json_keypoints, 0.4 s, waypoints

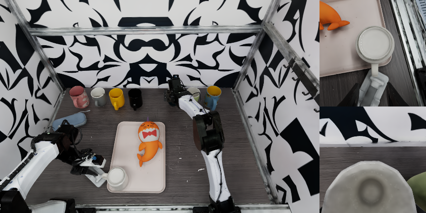R 615 -158 84, 72 0 -69, 1 -100 1, 83. L 165 201 117, -10 -56 -82, -98 20 -2, 44. Camera -118 -64 897, 62 -1 -78, -1 -100 0
{"right": {"points": [528.1, -157.5, 167.3, 614.4, -106.4, 83.7, 615.1, -209.3, 84.9]}, "left": {"points": [176.7, 267.7, 215.8, 133.4, 207.3, 116.4, 195.8, 194.5, 117.4]}}

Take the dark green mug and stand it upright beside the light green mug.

{"right": {"points": [527.3, -158.2, 167.4, 612.9, -114.7, 83.6, 613.5, -201.0, 83.7]}, "left": {"points": [176.4, 267.3, 215.4, 131.1, 206.7, 117.0, 193.4, 194.2, 116.6]}}
